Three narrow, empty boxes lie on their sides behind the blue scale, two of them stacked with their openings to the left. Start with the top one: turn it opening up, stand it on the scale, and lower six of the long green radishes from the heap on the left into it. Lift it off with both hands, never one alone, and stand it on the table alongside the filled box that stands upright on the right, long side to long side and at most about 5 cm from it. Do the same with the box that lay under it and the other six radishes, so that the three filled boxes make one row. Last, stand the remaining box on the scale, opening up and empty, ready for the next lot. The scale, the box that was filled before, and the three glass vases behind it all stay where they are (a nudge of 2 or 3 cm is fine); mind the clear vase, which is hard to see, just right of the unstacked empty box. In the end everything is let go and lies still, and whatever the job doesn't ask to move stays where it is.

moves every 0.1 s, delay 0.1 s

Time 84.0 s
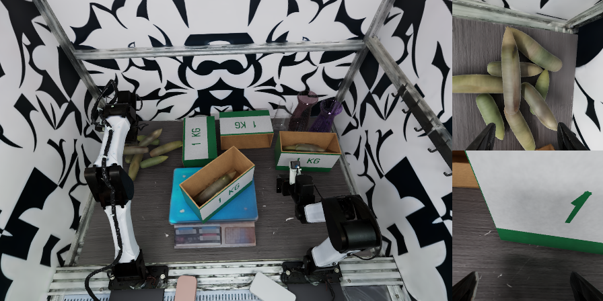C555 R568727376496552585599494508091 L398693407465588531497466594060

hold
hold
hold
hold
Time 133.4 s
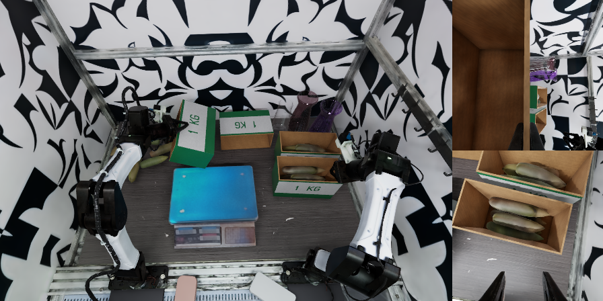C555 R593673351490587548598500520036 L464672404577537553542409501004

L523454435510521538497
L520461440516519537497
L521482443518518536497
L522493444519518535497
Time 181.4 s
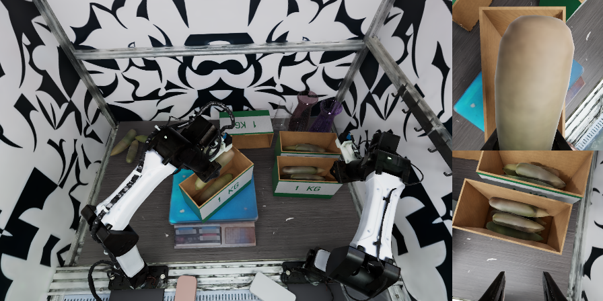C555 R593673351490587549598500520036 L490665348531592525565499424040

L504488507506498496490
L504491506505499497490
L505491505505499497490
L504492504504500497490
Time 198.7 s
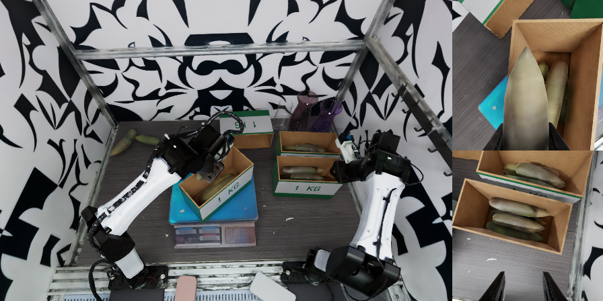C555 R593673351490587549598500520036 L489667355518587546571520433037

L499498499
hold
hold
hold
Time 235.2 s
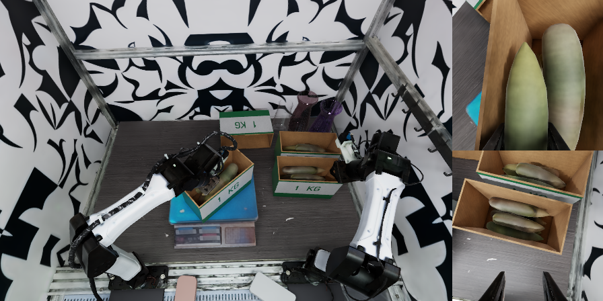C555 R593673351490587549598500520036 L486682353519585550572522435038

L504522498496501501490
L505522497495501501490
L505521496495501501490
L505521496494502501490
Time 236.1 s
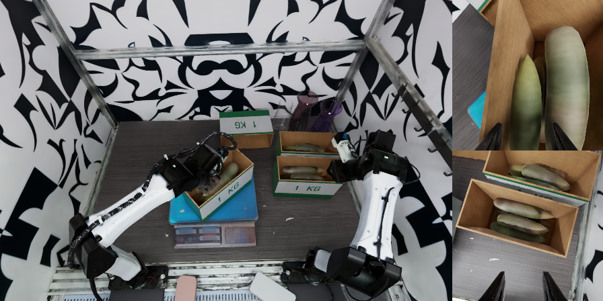C555 R588673352488587548597500525036 L486682353519584551573523436047

R429490523497482499494 L494516488490501507500
R429490524496483499494 L484510479485501511500
R431491524496486498495 L499477488490502503500
R431492524496487498500 L515443498496502493500
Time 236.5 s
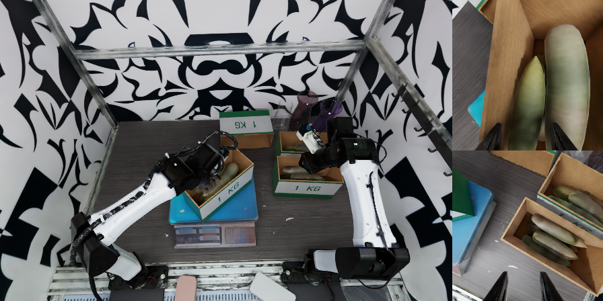C555 R566670358478588542589500547031 L485682353517585550572523435047

R431492525497490498500 L523430490504504480495
R431491528499493498500 L524434475508506471495
R430494529500496499500 L509477449503509475491
R429498528501498499500 L501500439501510478493
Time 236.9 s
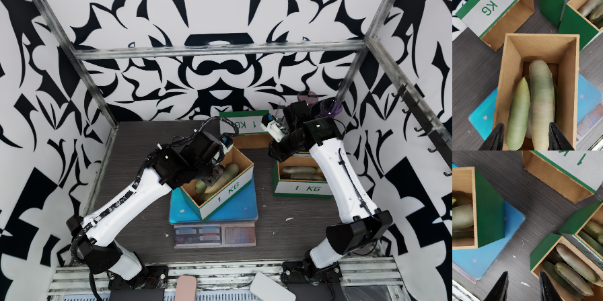C555 R537667367470589535577501564029 L492664350534580550572513432042

R438503524501500500500 L498509451500508483494
R445505520502501500500 L501505468501506486500
R463504515 L506496488502503489500
R475501514503502500500 L507493497502501492500
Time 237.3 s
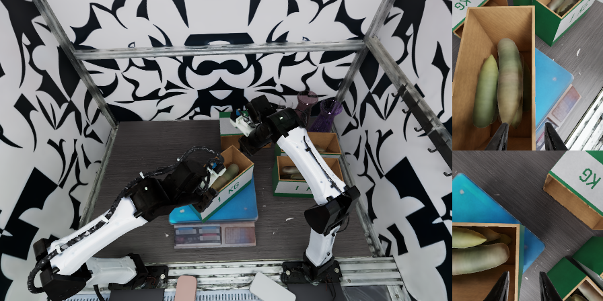C555 R517668372468589533573501569029 L490669334547576546567504426035

R488498511503503500500 L506491500501500494500
R495497509503503500500 L504492500501500495500
R499497507502503500500 L502493499501501496500
R498498506 L502493499501501496500
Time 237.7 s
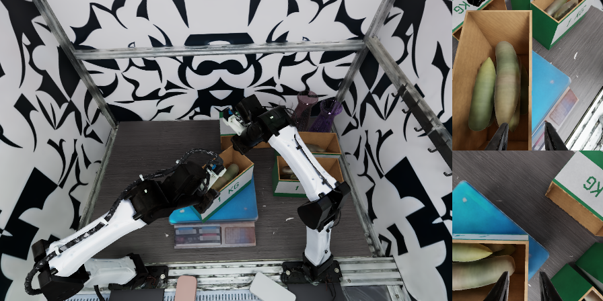C555 R511668374469589534573500568029 L491669333549574547567503426035

R498499506 L501494499501501497500
R498500505 L500496499
R499501504 L499498500
R499500503
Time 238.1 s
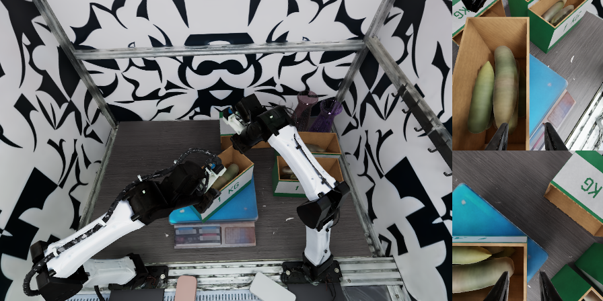C555 R511668375469589535574499567029 L492667333552571547566501425035

R499499502
R499498501
hold
hold
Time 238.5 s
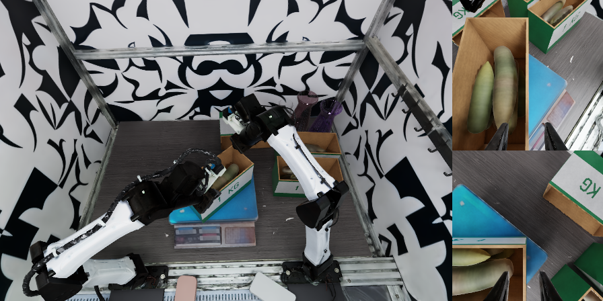C555 R510668376470588535574499567029 L492667333552571547566501425035

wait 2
R496508506502499501500 L503506502501500498500
R492517512503499502500 L506511504502500497500
R495532508501499501500 L504522502
R500538501499499500500 L503526502501500499500
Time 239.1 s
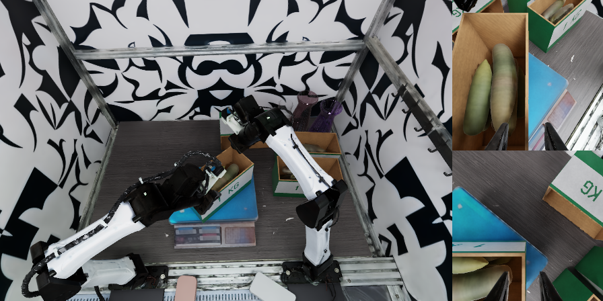C555 R509672378469588536574499567029 L492671333552571547566501425035

R503530495499499500500 L501523500500500499500
R505516492501500501500 L500518500500500500500
R503498494503500503500 L501507501
R503490495504500503500 L502501501
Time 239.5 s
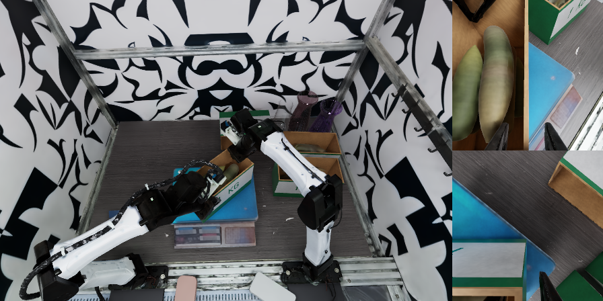C555 R510687377473592530574500567029 L491680332551573546566501425035

R502487496504499503471 L502496502501500498466
R503489495502499502471 L502497501501500498466
R504492493501499501489 L501498501501500499486
R505492494 L501498501
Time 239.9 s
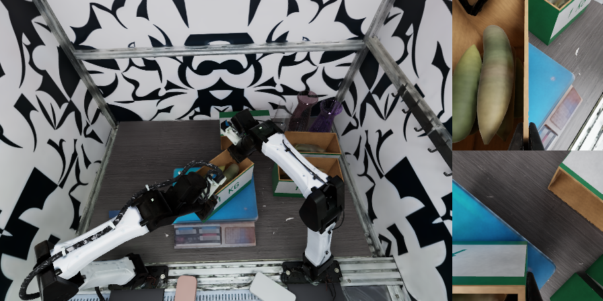C555 R509686377471590532574500567004 L492680333552572546566501425004

R505492494 L501498501
R504492495 L500498501
R502492495 L500498501
R501493495 L501498501
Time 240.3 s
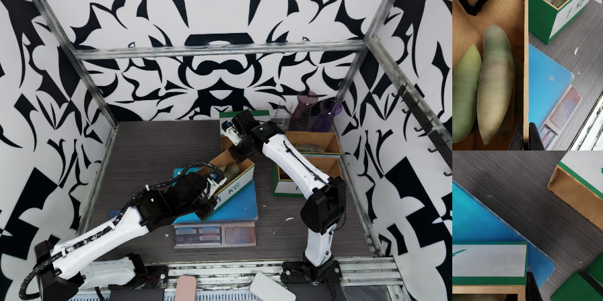C555 R510686377472590533575500566004 L492680332552572545565501424004

R501493495 L500498501
R501493496 L500498501
R500494497 L500498501
R499494497 L499499502
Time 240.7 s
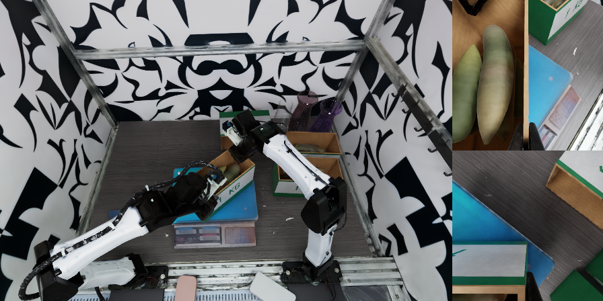C555 R510686377472590533575499566004 L492680332553572545565501424004

R498494497 L499499502
R498495498 L499499502
R497495498 L498499502
R497495499 L498500503
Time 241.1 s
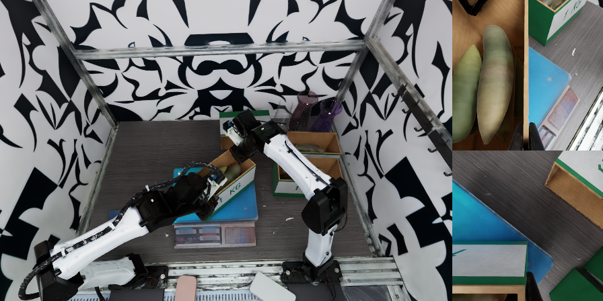C555 R511686376473590533576499565004 L493680332554572545564500423004

R497496500 L497500503
R496496500 L497500503
R501490498499501500497 L497494497499502502497
R506485496497505498497 L498489491497505504497
R514472493500512500497 L503476486498512502497
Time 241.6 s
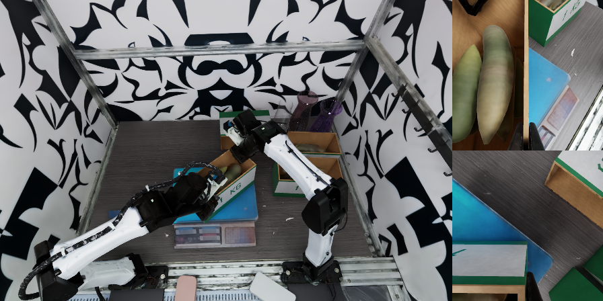C555 R511686376473591533575499566004 L493680332554571545564500423004

R519466491502519503497 L506468482500519502497
R533478476501527502497 L508478476500526502497
R546488464500533501497 L510487471501532502497
R552499453499537501497 L511497469500536502497
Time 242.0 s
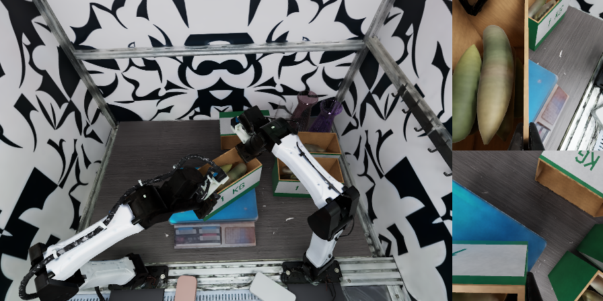C555 R519676370478590537583498555004 L495671328560570538553500415004

R550505450498538501497 L510501469499536502497
R546507449498536501497 L509501474500534503497
R543507449498535500497 L509501478501532503497
R541507450498527500497 L516500486501528503497
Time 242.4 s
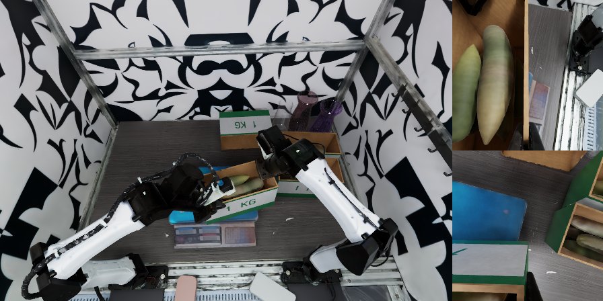C555 R536674352491591541597498526004 L499670321570569516523499403004

R540507451498519499497 L523500493501524502497
R545507462498509499497 L539501498500517503497
R548506471498499499497 L552501502500511502497
R554505485498493498496 L562502504499505503497
